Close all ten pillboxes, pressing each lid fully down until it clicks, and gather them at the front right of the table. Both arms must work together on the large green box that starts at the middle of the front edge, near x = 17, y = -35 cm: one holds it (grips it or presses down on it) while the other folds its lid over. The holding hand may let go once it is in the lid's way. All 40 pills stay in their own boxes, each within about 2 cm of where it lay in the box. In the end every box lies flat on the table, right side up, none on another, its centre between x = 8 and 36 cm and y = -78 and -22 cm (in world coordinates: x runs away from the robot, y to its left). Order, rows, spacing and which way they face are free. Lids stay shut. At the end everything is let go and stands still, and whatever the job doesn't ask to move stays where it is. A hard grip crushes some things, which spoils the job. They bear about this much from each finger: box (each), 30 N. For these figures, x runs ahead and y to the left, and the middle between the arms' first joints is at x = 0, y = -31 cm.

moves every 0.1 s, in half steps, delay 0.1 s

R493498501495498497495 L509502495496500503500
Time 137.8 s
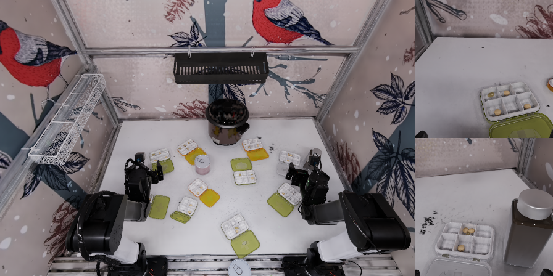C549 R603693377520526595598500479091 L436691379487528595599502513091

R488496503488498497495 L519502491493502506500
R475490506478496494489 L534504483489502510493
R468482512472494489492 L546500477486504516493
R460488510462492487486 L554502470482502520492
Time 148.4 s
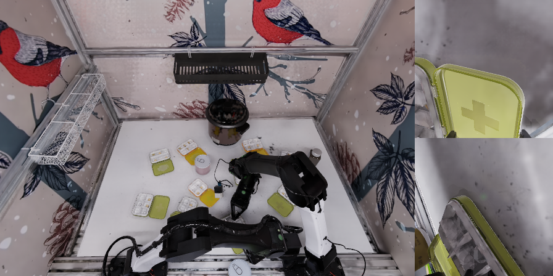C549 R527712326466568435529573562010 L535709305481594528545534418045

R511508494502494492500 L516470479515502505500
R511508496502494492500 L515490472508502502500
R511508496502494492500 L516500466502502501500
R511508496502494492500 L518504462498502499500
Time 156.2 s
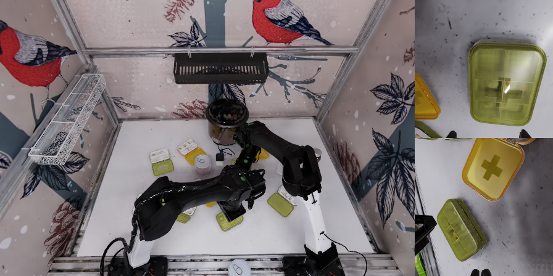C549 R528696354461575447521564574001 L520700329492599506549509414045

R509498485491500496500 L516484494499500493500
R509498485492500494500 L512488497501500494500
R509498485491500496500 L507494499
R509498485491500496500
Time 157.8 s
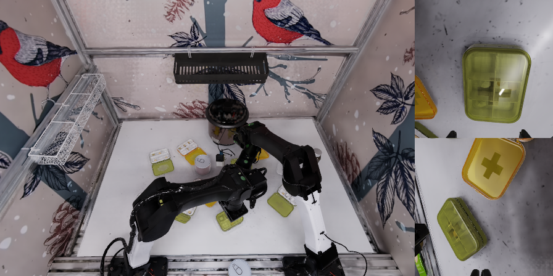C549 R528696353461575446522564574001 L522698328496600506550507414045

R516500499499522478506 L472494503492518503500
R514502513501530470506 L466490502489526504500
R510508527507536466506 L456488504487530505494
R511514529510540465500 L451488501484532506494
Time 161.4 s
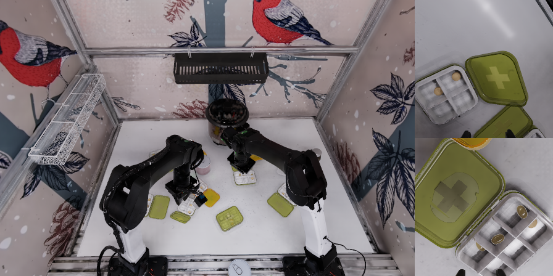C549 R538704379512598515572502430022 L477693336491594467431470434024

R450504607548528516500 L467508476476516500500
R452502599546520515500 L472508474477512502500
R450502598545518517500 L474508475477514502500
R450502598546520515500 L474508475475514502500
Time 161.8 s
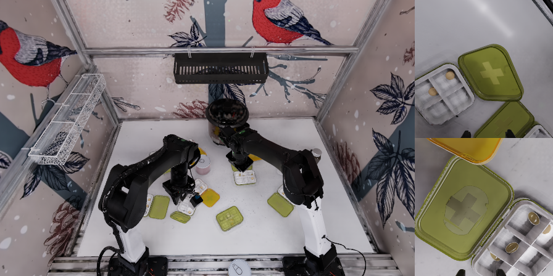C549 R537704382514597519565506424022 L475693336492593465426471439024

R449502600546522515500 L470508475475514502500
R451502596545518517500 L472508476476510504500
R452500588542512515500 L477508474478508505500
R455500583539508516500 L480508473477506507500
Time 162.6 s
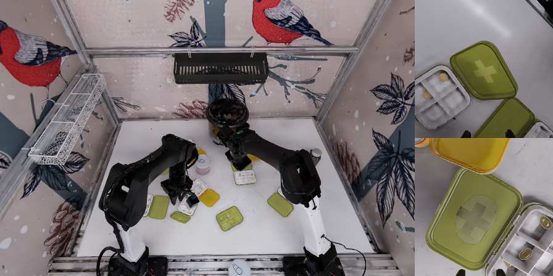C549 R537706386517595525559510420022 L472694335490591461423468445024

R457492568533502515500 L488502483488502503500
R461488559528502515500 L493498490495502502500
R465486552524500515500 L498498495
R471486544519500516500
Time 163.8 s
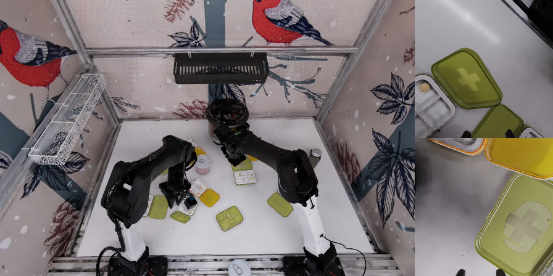C549 R531705395511592538557526422022 L471694333488589455423463448024

R502504496
R502502496
R502502496
R502502496
R502502496
R502502496
R500512504 L498504499494500504500
R499522513 L496508498487500509500
R494530517 L494510495480502515500
R489528524502500501500 L492512494475502519500
R488526525 L489514486480500515500
R491522524507500503500 L486510474486500511500
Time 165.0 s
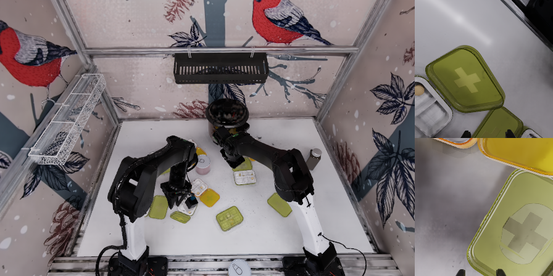C549 R531711396513593536557522421022 L470698333483585450425455451024

R492514521507500503500 L486504469488500507500
R496514518505500503500 L488508470490500507500
R500516513 L492508479
R502520510 L493508481
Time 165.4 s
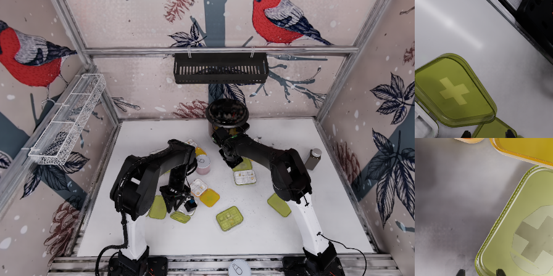C549 R529713398511592538557525422022 L468700329480581444427450454024

R503520508 L497510488
R504516506 L501504494
R506512505 L502504496505500498500
R506512505 L503506495
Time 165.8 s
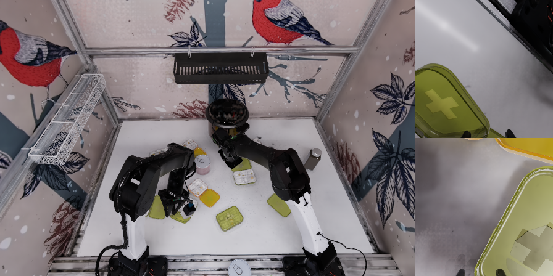C549 R529714398511592538557526422022 L467702327480580443427449454024

R507512503 L500508491
R507512503 L501504494
R507512503 L503500499
R507512503 L505498503
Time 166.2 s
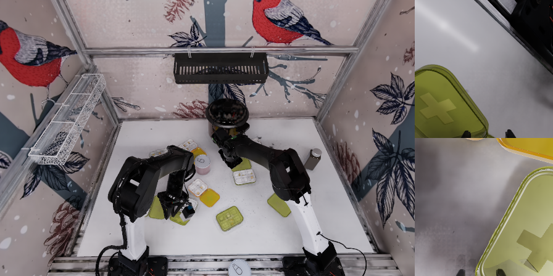C549 R529714398510592539557527422022 L466703325480580444427449454024

R506512501 L505496503
R507512499 L504496500
R505510498 L504496500
R506510496 L503498499
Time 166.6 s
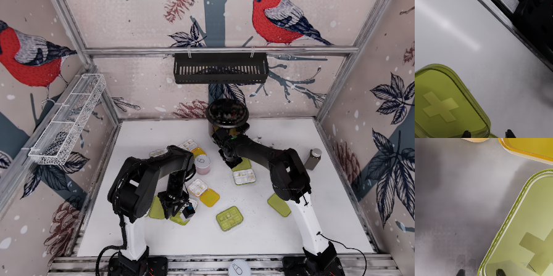C549 R529714399510591539556527422022 L466703325480581445427450453024

R505510498
R506510496
R505510498
R506508496
R506508496
R506508496
R506508496
R506508496
R506508496 L500504496509502495500
R506508496 L499508493517502492500
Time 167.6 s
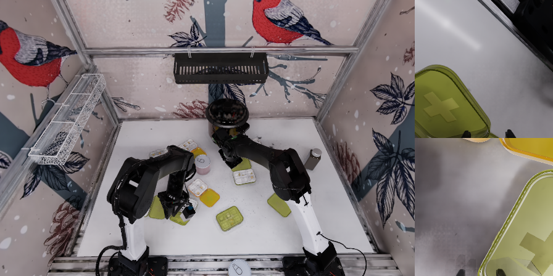C549 R529714399510591539557527422022 L466703325480581446427451453024

R506508496 L500510491525502490500
R506508496 L502508501521502492500
R506508496 L505508509513500495500
R506508496 L505508513507500499500
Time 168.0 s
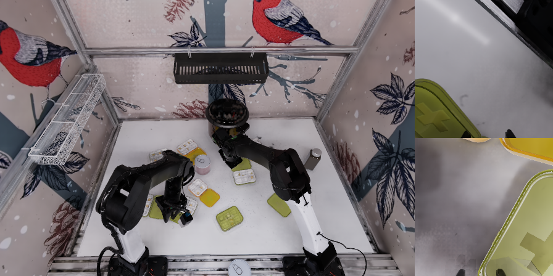C549 R529714399510591540557527422022 L466703323483587454424459449024

R506508496 L502508510
R506508496 L499506506
R506508496 L500506504
R506508496 L498504504
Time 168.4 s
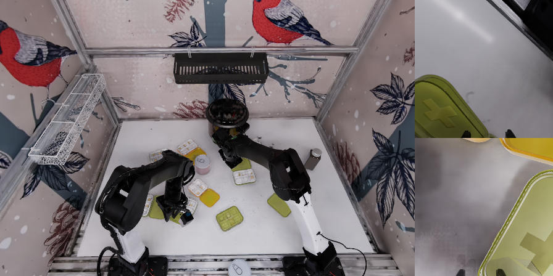C549 R529714399510591540557527422022 L466704324484588455424460449024

R506508496 L499504502
R506508496
R506508496
R506508496
R506510496
R506508496
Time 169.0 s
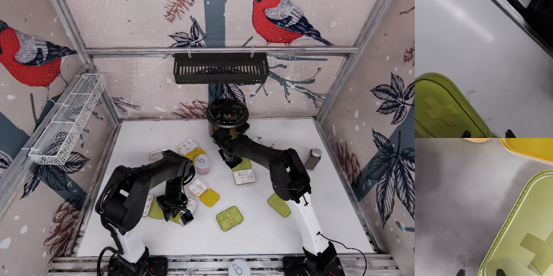C549 R529714399510591540557527422022 L466704324483588456424460449024

R506508496
R506508496
R506508496
R504516495
R503522495
R503522495498502499484
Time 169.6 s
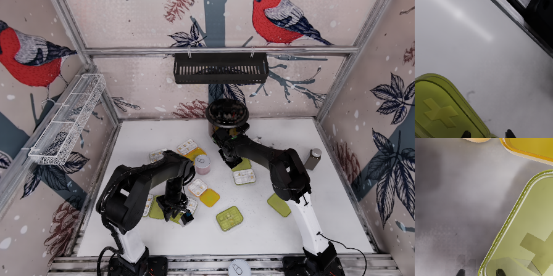C549 R529714399510591540557527422022 L466704324483588455424459449024

R503522495496502498484
R501520494496500500493
R498518490
R498518490
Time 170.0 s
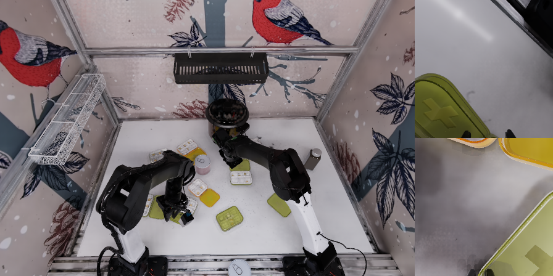C549 R529715400511591541557528422006 L466704324483588455424459449024

R498518490
R500500480
R503482470
R507484448
R507484428
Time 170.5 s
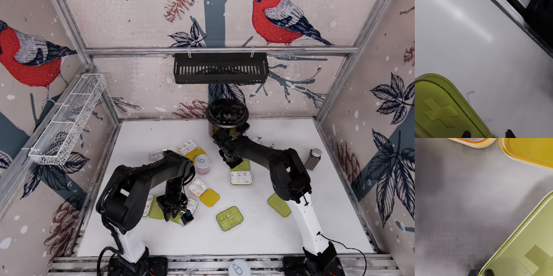C549 R530715399510590542556530423006 L466704324483588455424459449024

R510484403492500498500
R506484392492500498500
R498484391493500501500
R496482401493500501500
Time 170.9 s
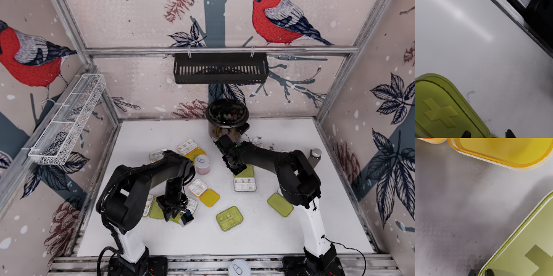C549 R533715388512590542557528423006 L466704324483588455424459449024

R493482421494500504500
R492482437494500504500
R491482443493500506500
R490492451491500505500
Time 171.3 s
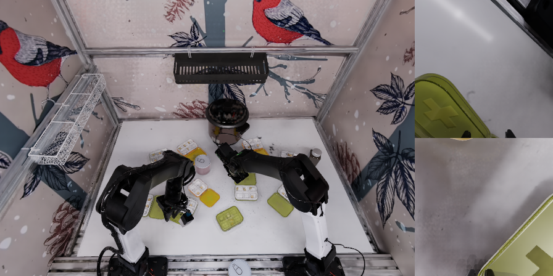C549 R534715381513590542556529422006 L466704324483588455424459449024

R488498459491500505500
R488504464491498505500
R488502464491498505522
R488502464489498504522
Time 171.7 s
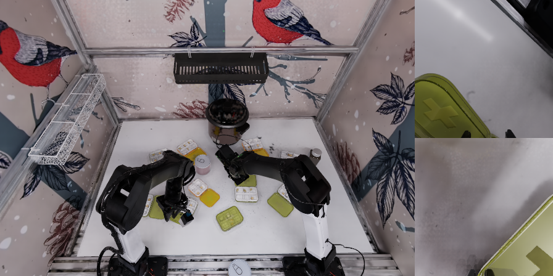C549 R534715381512589544555531423013 L466704324483588455424459449024

R490504460487498500514
R498508453483498499500
R499510451481498498500
R497510450481498498500
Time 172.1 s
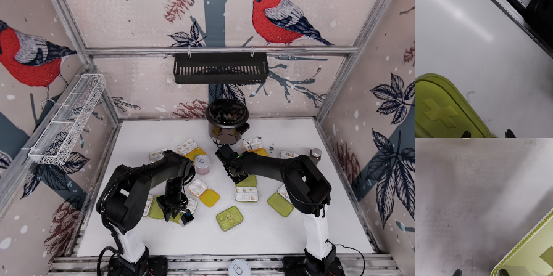C549 R533714382511588546555534423026 L466704324483588455424459449024

R498504453469496496500
R500502453454496494500
R499502455442496493500
R500500462439498494500
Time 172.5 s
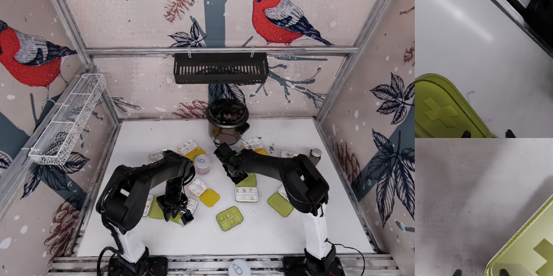C549 R532714380513593535556523420027 L466704324483588455424459449024

R500500462438498495500
R500498462438496495500
R500494462440496496500
R500492462439496498500
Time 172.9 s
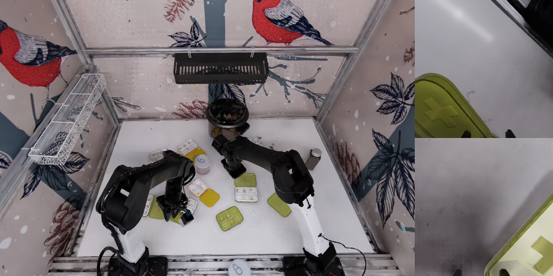C549 R533716380516598510555499417027 L466704324483588455424459449024

R500494462454496499500
R500498462469496501500
R499500464480496500500
R502500468483496499500
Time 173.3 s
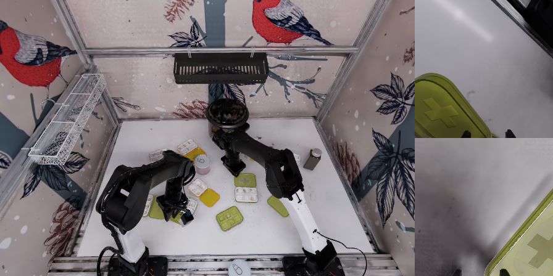C549 R533716380516599498555489417027 L466704324483588455424459449024

R502500468483496499500
R504500469484498497500
R503498470486498498500
R503500470486498498500
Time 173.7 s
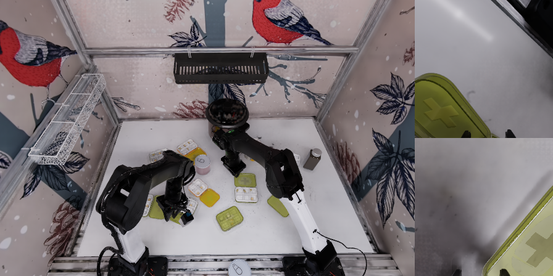C549 R533716379516599496555488418027 L466704324483588455424459449024

R503500475488498497500
R503500479490498498500
R503500479490498498500
R503500479490498498500
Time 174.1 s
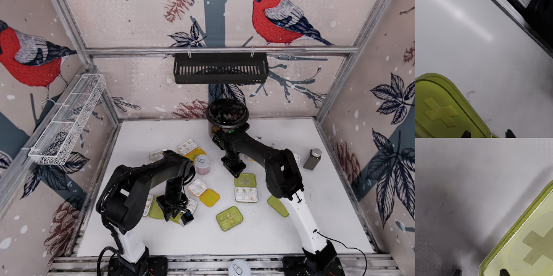C549 R533716378516599495556487418027 L466704324483588455424459449024

R502500481490498498500
R501500487495498497500
R500500491
R500500496
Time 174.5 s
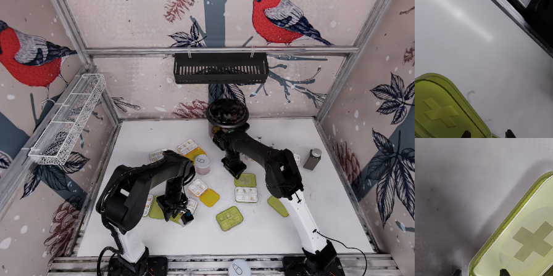C549 R533715377516598491556484419027 L466704324483588455424459449024

R500500496
R500500496
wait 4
R499500497
R497500496
R497500496
hold
hold
hold
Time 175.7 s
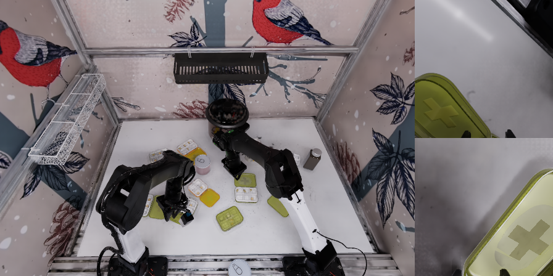C549 R533715376517598490556483419027 L466704324483588455424459449024

hold
R499500506500506500500
R500500513500514500500
R500500518502520501500
R502502523504526502500
R503502528505528503500
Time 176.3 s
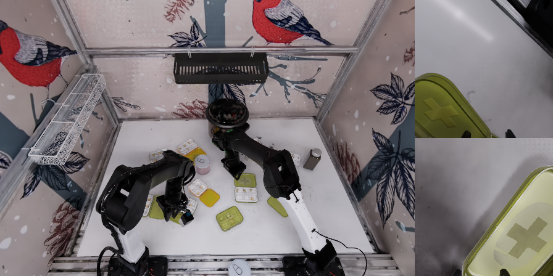C549 R533715376518598488553480417027 L466704324483588455424459449024

R501502527505522503500
R501502527507518503500
R501502527509514504500
R501502527511510505500
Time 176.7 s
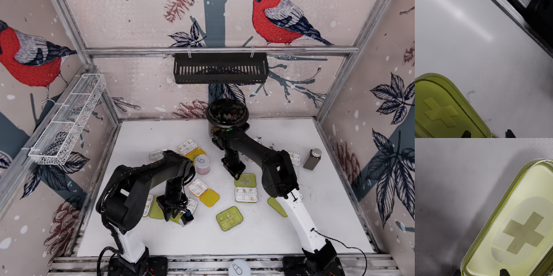C549 R533715375518597485548478415027 L466704324483588455424459449024

R501502527511510505500
R501502527511510505500
R501502527509508504500
R501502527509506504500
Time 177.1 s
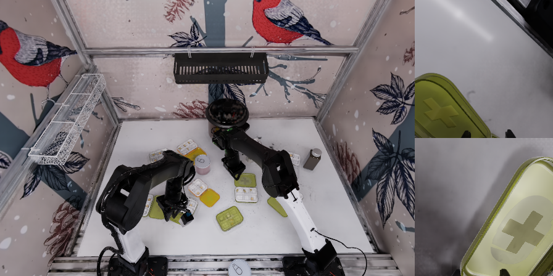C549 R533715375517597484546478414027 L466704324483588455424459449024

R501502527511506505500
R501502527511506505500
R501502527510506502500
R501502527510504502500
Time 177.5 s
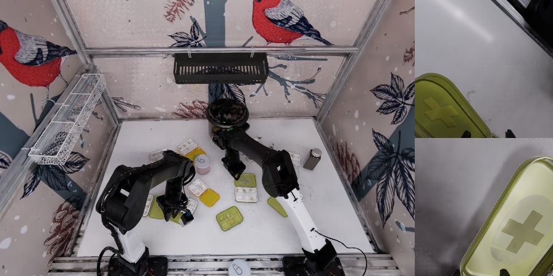C549 R533715375516597484546478414027 L466704324483588455424459449024

R501502527512504503500
R503502530512506503500
R505502531510506502500
R505502531511506501500
R505502531513506501500
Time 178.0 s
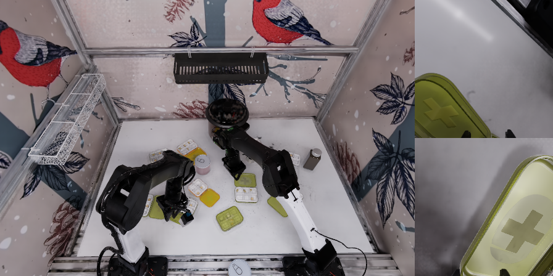C549 R533715375515597483545478414027 L466704324483588455424459449024

R505502531513504501500
R505502531513504501500
R505502531513504501500
R505502531513504500500
R505502531513502500500
R505502531513502500500
R505502531513502500500
R505502531513502500500
R505502531513502500500
R505502531513502500500
R505502531513502500500
R505494527513502500500
R503486521513502500500
R505488527513502500500
R505490531513502500500
R505496531513502500500
R505502531513502500500
R505500531513502500500
R505500531513502500500
R505500531513502500500
R505500531513502500500
R505500531513502500500
R506500529512502499500
R507500528512502499500
R507500528512502499500
R507500528512502499500
R507500528512502499500
R507500528512502499500
R507500528512502499500
R507500528512502499500
R507500528512502499500
R507500528512502499500
R506476525512502499500
R508454521512502499500
R505454522512502499500
